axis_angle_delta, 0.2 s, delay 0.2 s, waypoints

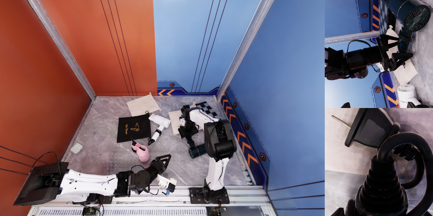R 340 -232 26, -6 -2 -100, 33 -95 0, 73. L 138 -84 169, 67 -71 -22, -7 24 -97, 52. Camera -55 -63 793, 65 0 -76, 0 -100 -1

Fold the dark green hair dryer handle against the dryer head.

right position: -0.1 0.1 -0.1; rotation: 0.26 0.46 -0.85 0.9; gripper: 3.2
left position: 0.0 0.0 0.0; rotation: 0.36 0.62 -0.70 0.5; gripper: 5.2
